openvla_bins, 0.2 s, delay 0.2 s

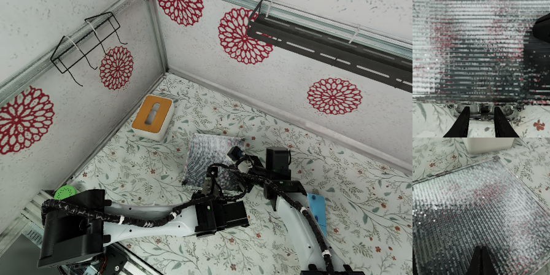R 88 105 729, -63 -11 77, 58 -72 38, 0. L 12 188 707, 6 -12 99, 99 10 -4, 30. Camera 764, -1 -49 -87

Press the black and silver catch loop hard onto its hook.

128 128 128 128 128 128 0 128 126 131 121 127 127 84
